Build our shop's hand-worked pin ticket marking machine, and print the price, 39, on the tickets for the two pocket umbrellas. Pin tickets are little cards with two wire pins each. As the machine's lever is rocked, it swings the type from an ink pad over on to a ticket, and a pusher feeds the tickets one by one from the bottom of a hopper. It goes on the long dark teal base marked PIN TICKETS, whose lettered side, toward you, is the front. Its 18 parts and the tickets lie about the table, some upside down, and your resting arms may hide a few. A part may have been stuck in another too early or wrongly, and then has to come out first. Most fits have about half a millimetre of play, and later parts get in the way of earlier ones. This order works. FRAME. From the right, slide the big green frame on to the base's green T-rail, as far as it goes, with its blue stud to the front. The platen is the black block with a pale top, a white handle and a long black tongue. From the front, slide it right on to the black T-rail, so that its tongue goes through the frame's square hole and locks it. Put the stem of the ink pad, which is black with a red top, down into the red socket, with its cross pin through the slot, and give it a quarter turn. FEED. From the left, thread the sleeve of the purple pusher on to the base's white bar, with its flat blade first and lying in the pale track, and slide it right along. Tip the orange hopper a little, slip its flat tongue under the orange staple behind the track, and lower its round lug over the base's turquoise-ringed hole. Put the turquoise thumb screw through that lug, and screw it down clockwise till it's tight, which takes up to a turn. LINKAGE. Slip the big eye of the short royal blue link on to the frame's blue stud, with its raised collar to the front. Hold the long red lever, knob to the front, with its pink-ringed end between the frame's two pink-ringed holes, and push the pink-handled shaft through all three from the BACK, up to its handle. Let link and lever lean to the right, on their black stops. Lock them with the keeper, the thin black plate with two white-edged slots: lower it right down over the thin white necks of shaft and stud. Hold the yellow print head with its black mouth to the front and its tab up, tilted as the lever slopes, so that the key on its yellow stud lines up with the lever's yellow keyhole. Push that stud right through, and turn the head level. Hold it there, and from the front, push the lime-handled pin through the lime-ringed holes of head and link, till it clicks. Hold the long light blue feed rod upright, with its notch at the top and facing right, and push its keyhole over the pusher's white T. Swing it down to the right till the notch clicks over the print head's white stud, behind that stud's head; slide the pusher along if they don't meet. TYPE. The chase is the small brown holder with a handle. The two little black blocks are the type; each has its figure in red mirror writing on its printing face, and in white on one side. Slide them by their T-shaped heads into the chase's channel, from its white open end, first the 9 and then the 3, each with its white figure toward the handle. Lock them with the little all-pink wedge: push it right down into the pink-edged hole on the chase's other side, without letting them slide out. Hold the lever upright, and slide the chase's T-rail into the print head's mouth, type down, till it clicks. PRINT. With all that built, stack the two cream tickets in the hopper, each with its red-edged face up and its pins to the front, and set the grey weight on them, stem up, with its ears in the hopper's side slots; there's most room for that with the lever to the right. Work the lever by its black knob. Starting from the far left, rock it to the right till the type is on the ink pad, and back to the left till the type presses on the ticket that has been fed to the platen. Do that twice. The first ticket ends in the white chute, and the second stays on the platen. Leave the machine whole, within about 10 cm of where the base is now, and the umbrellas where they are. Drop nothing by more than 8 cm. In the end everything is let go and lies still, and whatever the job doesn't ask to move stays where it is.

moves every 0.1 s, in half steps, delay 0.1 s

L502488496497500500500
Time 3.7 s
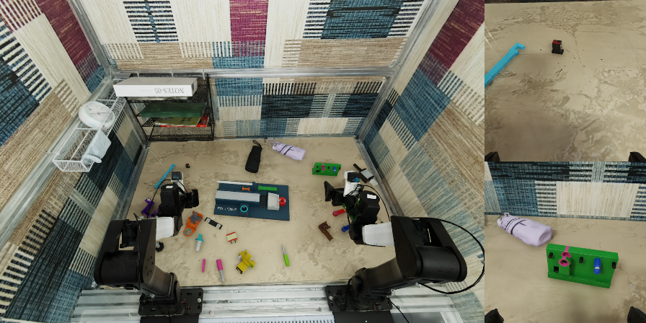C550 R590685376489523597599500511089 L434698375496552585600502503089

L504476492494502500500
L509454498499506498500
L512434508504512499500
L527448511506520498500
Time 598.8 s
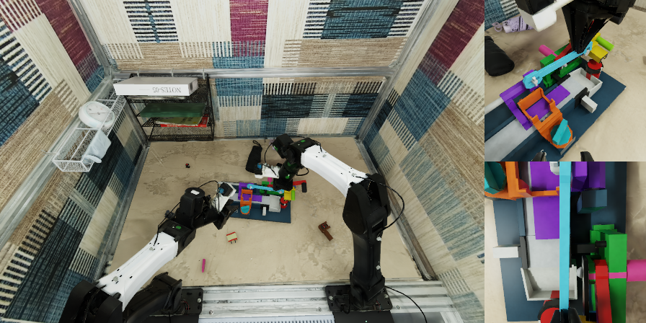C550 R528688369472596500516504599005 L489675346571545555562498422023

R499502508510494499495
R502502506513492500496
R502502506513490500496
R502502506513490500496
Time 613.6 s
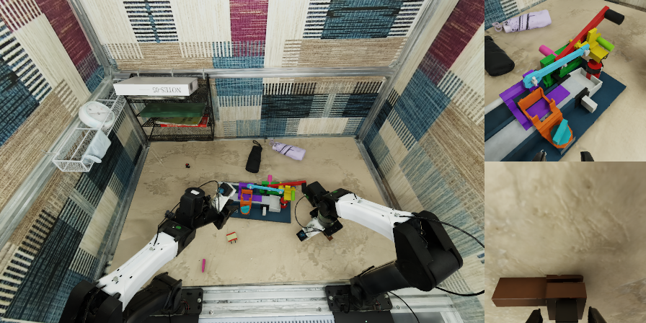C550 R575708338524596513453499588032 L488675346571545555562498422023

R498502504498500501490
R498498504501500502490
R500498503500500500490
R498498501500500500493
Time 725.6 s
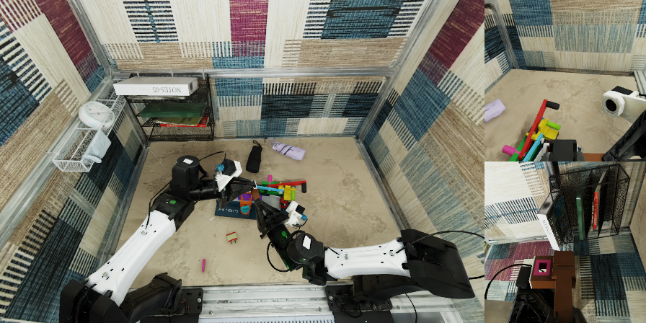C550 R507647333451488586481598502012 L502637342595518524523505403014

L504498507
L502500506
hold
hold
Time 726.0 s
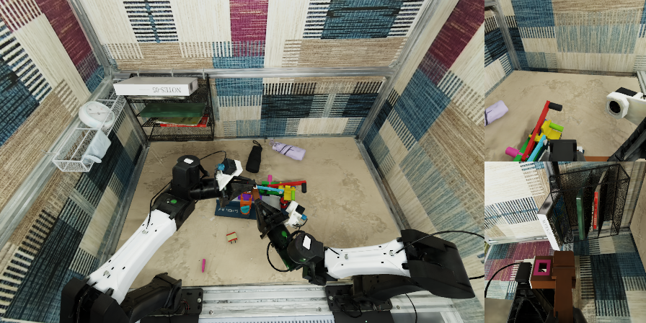C550 R507647333451488586481598502012 L502637343595518525524507403014

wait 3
L502500499
L503500497
L503502497500502500500
hold
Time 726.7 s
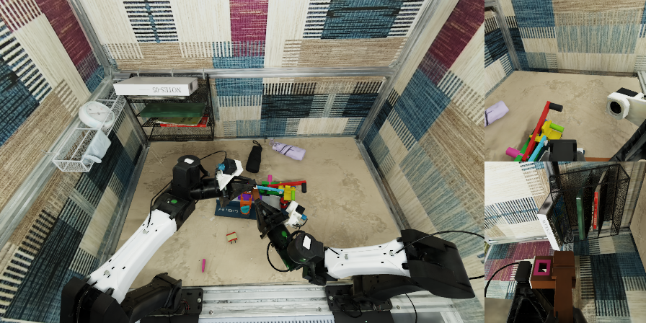C550 R507647333451488586481598502012 L502637342595518525524507403014

L500506500
L497506500
L497510500
L496510501
L496512498
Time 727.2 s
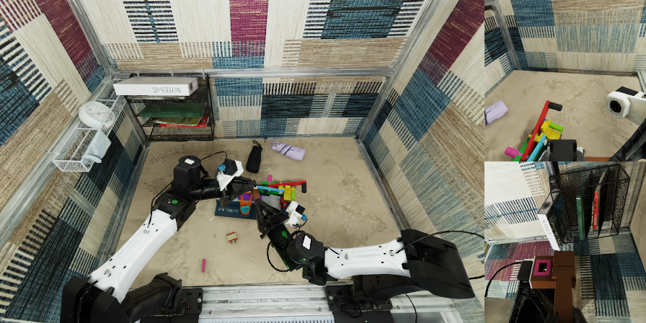C550 R507647333451488586481598502012 L502638343595518525524506403014

L496512498
L497508497
L497506497
L497504497
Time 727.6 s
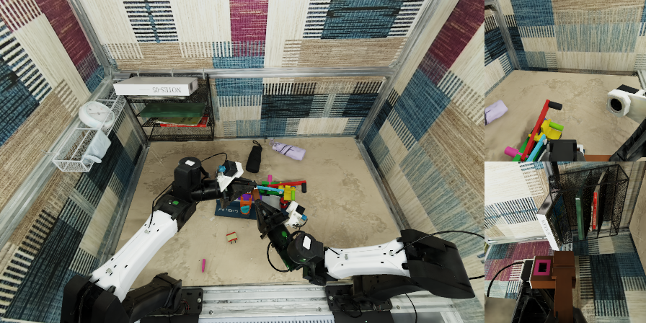C550 R507647333451489586482598502012 L503639343595517525524507403014

L497504497
L497504497
L497506497
L497504497
L497504497
hold
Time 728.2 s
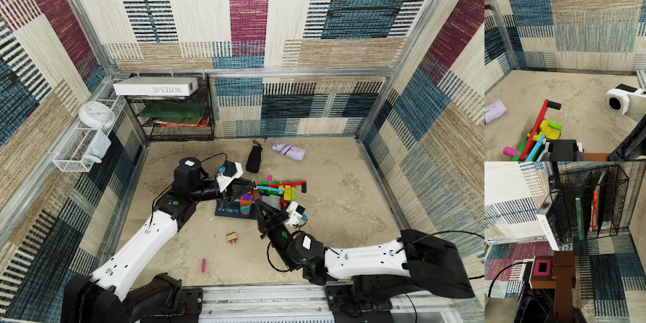C550 R507647333451489586482598502012 L502639342596517524523506403014

hold
hold
hold
hold
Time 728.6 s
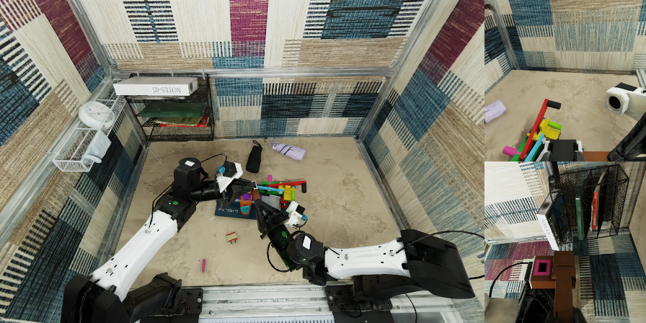C550 R507647333451489586482598502012 L502639342596517524523507403014

L500502500
L498506501
L498510501
L498512501
L498512501
L498510501
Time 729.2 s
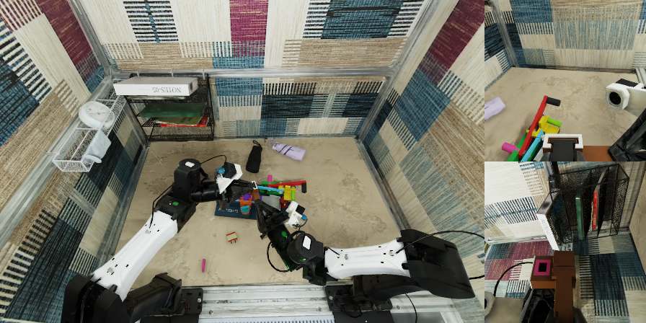C550 R507647333451489586482598502012 L502642342595519524523505403014

L500510500
L501510502
L501510502
L500508500
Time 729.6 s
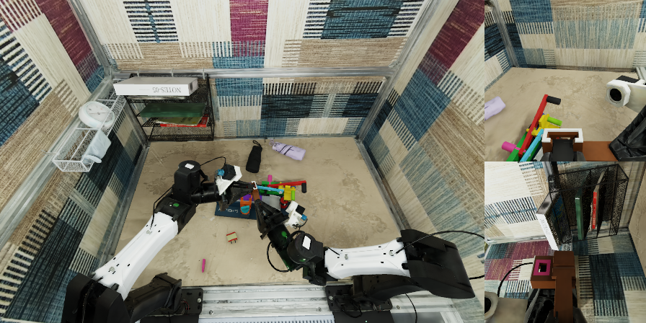C550 R507648333451489586482598502012 L501643342596517524523507403014

R500496500 L500506500
R500496500 L500506500
R500496500 L500506500
R500496500 L500506500
R500496500 L500506500
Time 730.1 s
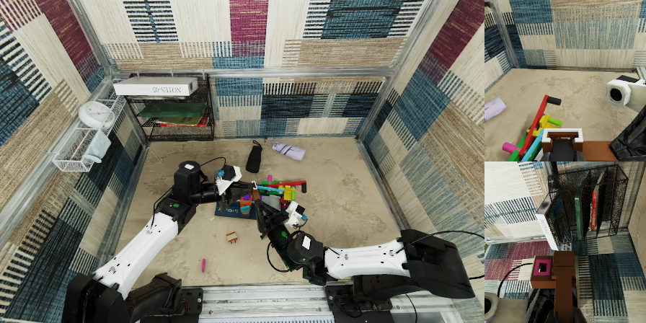C550 R507648333451489586482598502012 L501643342596517524523507403014

R500496500 L500506500
R500496500 L500506500
R500496500 L500506500
R500496500 L500506500
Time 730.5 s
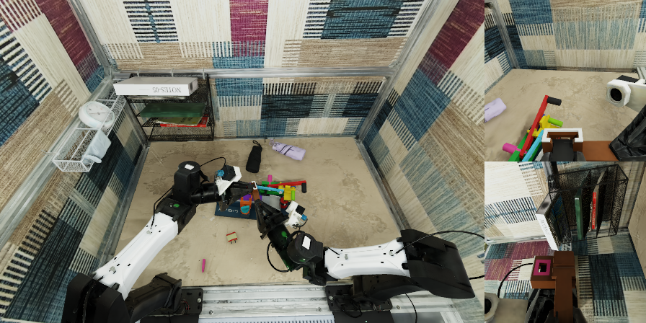C550 R507648333451489586482598502012 L501643342596517524523508403014

R500496500 L500506500
R500496500 L500506500
R500496500 L500506500496500501514
R500496500 L500506500496500501514
L501504502496500501509
R500514500 L501490502
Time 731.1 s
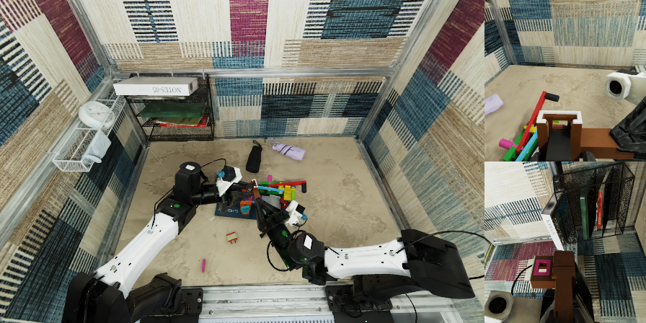C550 R507645334452486586478597503012 L501645342595519523523504403026

R497518500499500493500 L501486502
R497518500499500493500 L500484503
R497518500499500493500 L484480493506502498500
R497518500499500493500 L469478485506504498500
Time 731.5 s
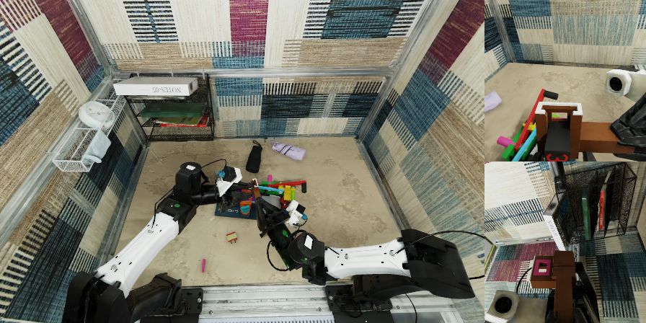C550 R507645334452486586477597503012 L501646342595519523522504403026

R497518500499500493500 L467478483506506498500
R497516500499500493500 L470476480507506496500
R499514498499500493500 L475480482506506498500
R499510498 L473480486506502498500
